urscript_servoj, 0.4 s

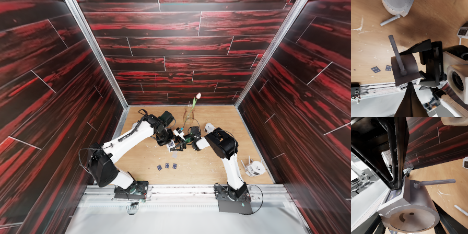R joints 36 129 56 77 -81 28, 239 75 114, -45 89 0, 82 41 -40, 72. L joints -37 90 79 -66 15 -60, 235 80 169, 2 -32 -95, 37 -88 31, 0. Camera -58 26 795, 63 4 -78, 5 -100 -1
servoj([0.6216, 2.2576, 0.9808, 1.3514, -1.4110, 0.4858]) # right
rq_move(60) # right
servoj([-0.6373, 1.5730, 1.3756, -1.1562, 0.2548, -1.0491]) # left
rq_move(255) # left

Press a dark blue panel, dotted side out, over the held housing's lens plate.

servoj([0.6213, 2.2601, 0.9760, 1.3474, -1.3886, 0.4879]) # right
rq_move(171) # right
servoj([-0.6951, 1.6814, 1.4560, -1.2691, 0.1094, -1.1242]) # left
